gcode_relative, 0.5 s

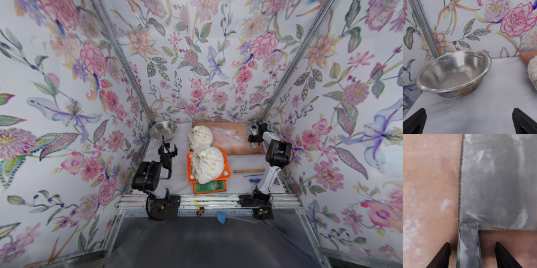R 486 -411 42, 43 2 -90, 4 -100 0, 50. L 368 323 131, 98 16 -9, 14 -97 -20, 93. Camera -127 59 893, 63 0 -78, 0 -100 0

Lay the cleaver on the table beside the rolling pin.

T1 G91 G1 X-0.2 Y-0.1 Z-0.8 A-0.1 B0.0 C-0.2 S10.1
